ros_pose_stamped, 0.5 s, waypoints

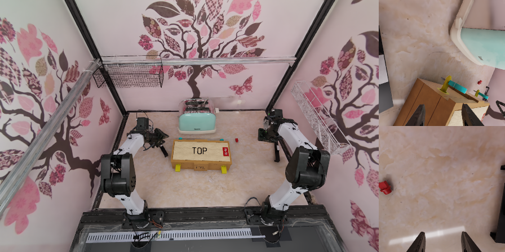R 385 -374 123, 31 -4 -95, -21 -98 -2, 40. L 406 214 123, 43 -55 -72, 42 -59 70, 39. Camera -128 71 888, 64 -1 -77, -2 -100 -1
right_pose: {position: {x: 0.3849, y: -0.3735, z: 0.1229}, orientation: {x: 0.982, y: -0.104, z: 0.159, w: 0.006}}
right_gripper: {position: 0.0396}
left_pose: {position: {x: 0.4062, y: 0.2141, z: 0.1232}, orientation: {x: 0.881, y: 0.287, z: 0.126, w: 0.353}}
left_gripper: {position: 0.0393}

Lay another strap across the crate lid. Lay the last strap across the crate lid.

right_pose: {position: {x: 0.3732, y: -0.4432, z: 0.1029}, orientation: {x: 0.982, y: -0.099, z: 0.163, w: -0.001}}
right_gripper: {position: 0.0400}
left_pose: {position: {x: 0.4084, y: 0.2240, z: 0.1052}, orientation: {x: 0.921, y: 0.298, z: 0.093, w: 0.234}}
left_gripper: {position: 0.0402}
